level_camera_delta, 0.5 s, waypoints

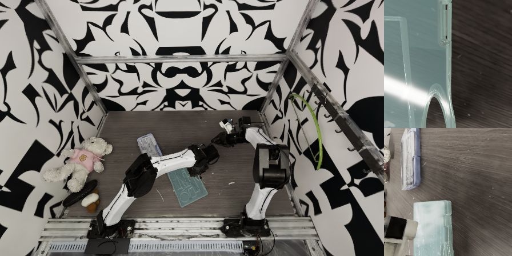R 124 756 507, -81 55 18, 58 77 26, 33. L 24 860 384, -1 98 18, 90 -7 43, 17. Camera 889, 0 78 62, 100 0 0

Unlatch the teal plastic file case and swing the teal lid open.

R500500500500500500499 L500504500500500500501
